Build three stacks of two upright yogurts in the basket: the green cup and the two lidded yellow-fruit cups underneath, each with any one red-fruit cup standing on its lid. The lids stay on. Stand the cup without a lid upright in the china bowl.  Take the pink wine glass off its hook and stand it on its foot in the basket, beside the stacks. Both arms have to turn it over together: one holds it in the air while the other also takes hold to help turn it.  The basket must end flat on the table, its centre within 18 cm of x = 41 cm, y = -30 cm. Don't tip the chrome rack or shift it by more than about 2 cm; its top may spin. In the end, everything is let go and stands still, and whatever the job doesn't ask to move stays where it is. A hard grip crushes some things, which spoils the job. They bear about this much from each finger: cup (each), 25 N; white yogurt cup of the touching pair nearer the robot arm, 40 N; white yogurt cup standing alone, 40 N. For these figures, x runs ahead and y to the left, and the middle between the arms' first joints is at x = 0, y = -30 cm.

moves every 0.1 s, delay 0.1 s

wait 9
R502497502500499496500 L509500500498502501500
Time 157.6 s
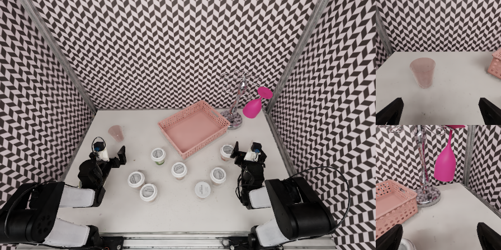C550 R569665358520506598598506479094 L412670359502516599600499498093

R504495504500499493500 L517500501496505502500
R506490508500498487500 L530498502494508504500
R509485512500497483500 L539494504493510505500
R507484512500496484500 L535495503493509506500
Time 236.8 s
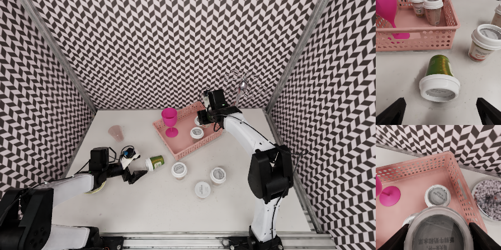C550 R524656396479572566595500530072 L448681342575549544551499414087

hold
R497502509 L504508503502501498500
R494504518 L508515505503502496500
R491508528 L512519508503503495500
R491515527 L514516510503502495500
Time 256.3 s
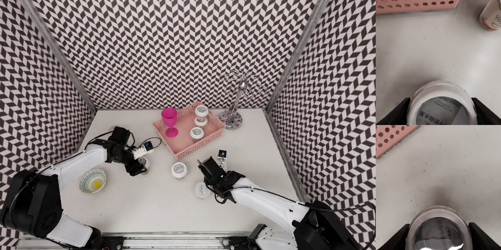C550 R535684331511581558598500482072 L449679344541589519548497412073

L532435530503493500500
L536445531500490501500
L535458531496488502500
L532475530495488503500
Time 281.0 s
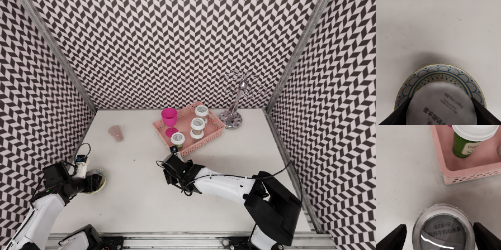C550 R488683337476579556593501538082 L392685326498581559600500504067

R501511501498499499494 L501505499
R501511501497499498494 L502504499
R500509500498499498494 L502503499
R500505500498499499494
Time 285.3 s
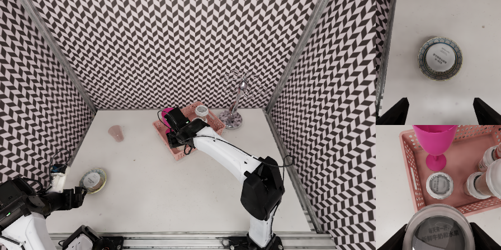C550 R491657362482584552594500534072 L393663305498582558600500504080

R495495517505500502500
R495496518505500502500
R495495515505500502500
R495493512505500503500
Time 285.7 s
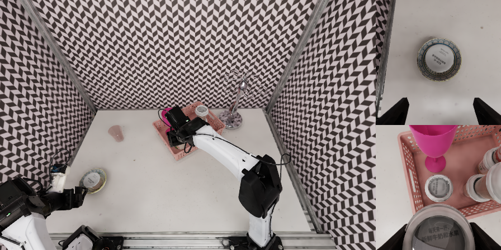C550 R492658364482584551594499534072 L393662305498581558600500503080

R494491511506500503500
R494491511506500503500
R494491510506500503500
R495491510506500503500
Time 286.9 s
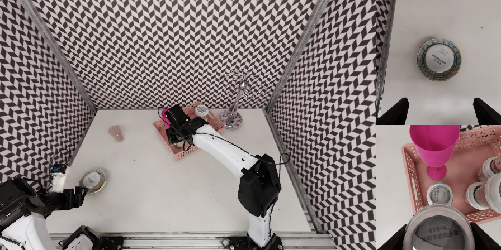C550 R490656367480581555594500534072 L393662305498581558600500503080

hold
hold
R498503507
R496505515
R494508523
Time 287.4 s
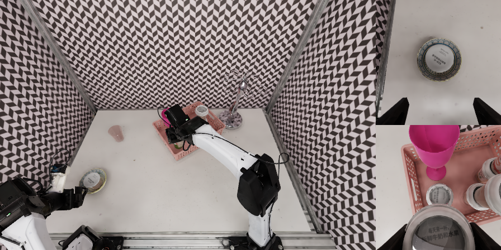C550 R489656370480580556594500533072 L393662305498581558600500503080

R496510523
R496509520
R497507512
R496507507
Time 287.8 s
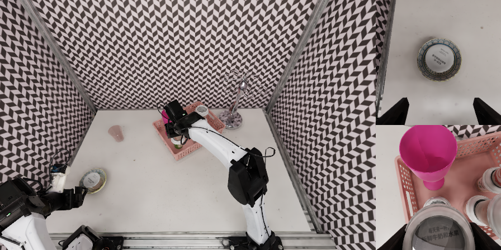C550 R488659378482580557595500531072 L393662305498581558600500503080

R497509503498497500500
R496510502498497500500
R496510503498498501500
R496508503
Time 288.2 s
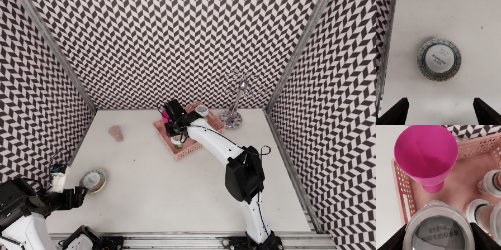C550 R488661379482581556595499532072 L393662305498581558600500503080

R496507503
R495506502500498502500
R495506502500498502500
R495507500499498502500
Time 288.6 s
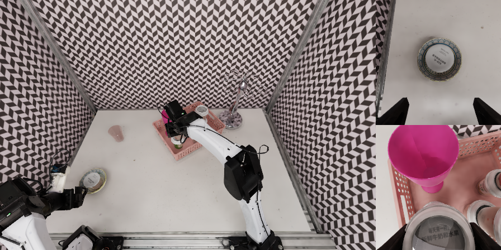C550 R488662380482580557595499532072 L393663305498581558600500503080

R496509499499498501500
R497509498498497501500
R497509498498497501500
R498509497498498500514
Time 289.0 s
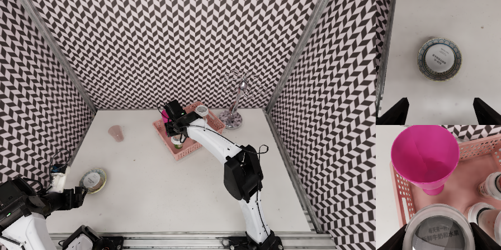C550 R487662381481580557595499532072 L393663305498581558600500503080

R498509497498498500511
R499509496498498500506
R500509495497498499500
R501507496
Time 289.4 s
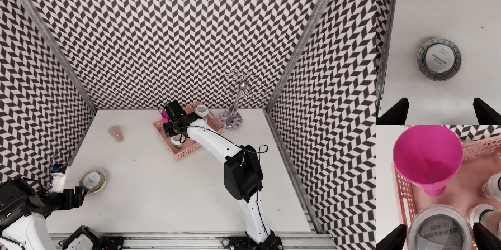C550 R487663381480580556594500533084 L393663305498581558600500503080

R501502498
R501502498
R502502498
R502502499
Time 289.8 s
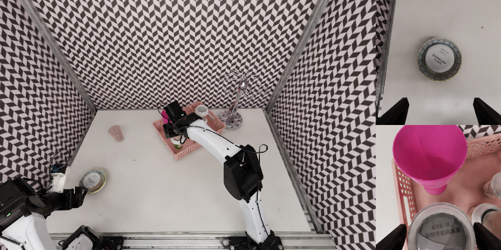C550 R486664380479580556594500534084 L393663305498581558600500503080

R502502499
R501501499
hold
hold
hold
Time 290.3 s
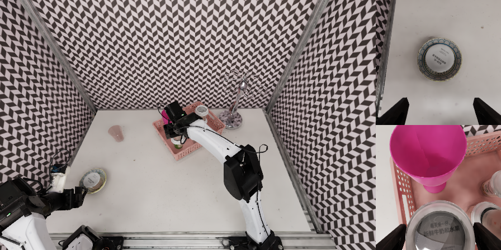C550 R487664380480581555594500534084 L393663305498581558600500503080

hold
hold
R499498501
R499498501
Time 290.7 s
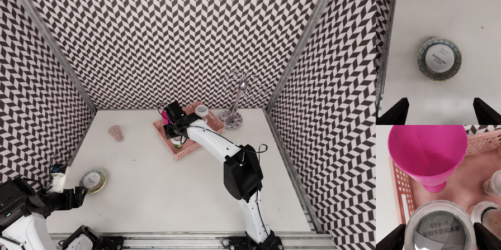C550 R487665380480581555594500534084 L393663305498581558600500503080

R499497501
R501489497
R502481493
R504469486
R506456480
R511446469
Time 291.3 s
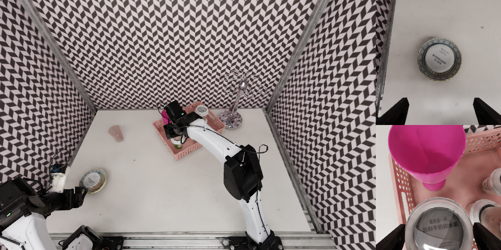C550 R488663378482583553594499534084 L393663305498581558600500503080

R514437459503501503500
R515440455504502503500
R516453456502502502500
R516473465
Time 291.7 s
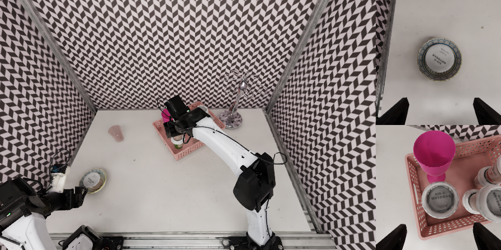C550 R490645368478580556594501535084 L393663305498581558600500503080

R514487473499503498500
R511496482499503498500
R508496487
R507493491
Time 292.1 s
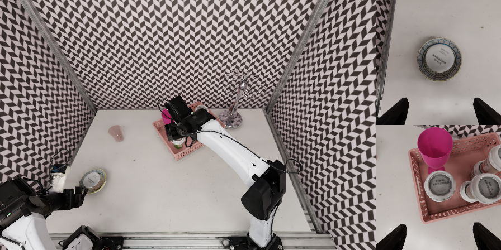C550 R492644363480582554594500535084 L393663305498581558600500503080

R507490493
R506489493
R505489495
R502493497
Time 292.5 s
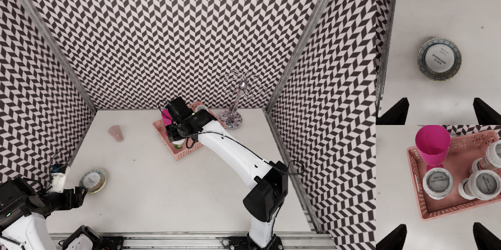C550 R494642361480581555594500533084 L393663305498581558600500503080

hold
R500504500
R499504500
R499503500
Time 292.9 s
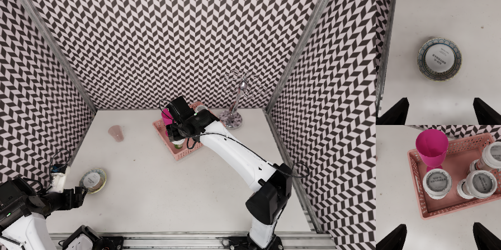C550 R494641361480580556594500533084 L393663305498581558600500503080

R499502500
R499502501
hold
hold
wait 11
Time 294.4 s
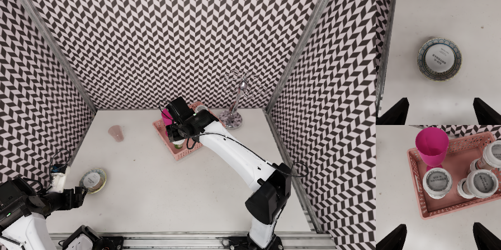C550 R494641361481581556594500533084 L393663305498581558600500503080

done
